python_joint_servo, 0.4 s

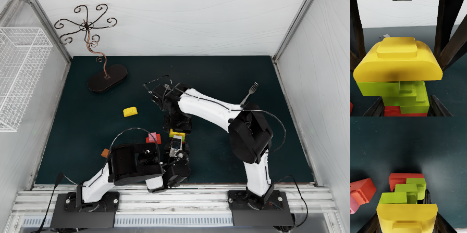R joints 48 116 94 -69 0 55, 255 -19 96, -1 0 -100, -12 -99 0, 63. L joints -76 130 40 69 -67 -20, 240 -23 34, 98 -14 -15, -14 -99 -1, 58. Camera -115 -15 861, 50 1 -87, -1 -100 -1
right.servo_j([0.838, 2.019, 1.644, -1.207, -0.004, 0.961])
right.gripper.move(0.063)
left.servo_j([-1.326, 2.275, 0.690, 1.200, -1.165, -0.350])
left.gripper.move(0.058)

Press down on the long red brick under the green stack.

right.servo_j([0.837, 2.013, 1.638, -1.194, -0.008, 0.958])
right.gripper.move(0.023)
left.servo_j([-1.325, 2.255, 0.688, 1.204, -1.177, -0.354])
left.gripper.move(0.057)
